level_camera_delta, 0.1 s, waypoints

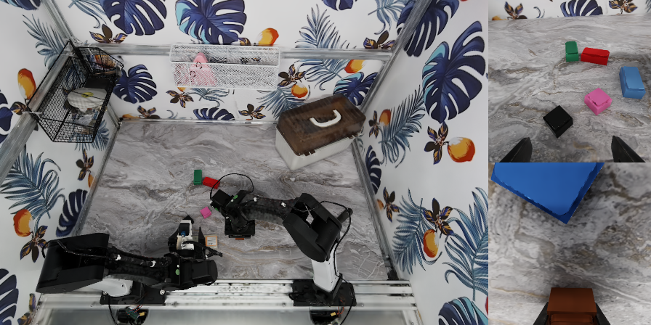R 6 929 316, 1 100 -3, 100 -1 0, 30. L -166 866 306, -4 34 94, 100 4 2, 69. Camera 946, 2 82 57, 100 -2 0

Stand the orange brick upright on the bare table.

R496502495499500500493 L499500500499500501499
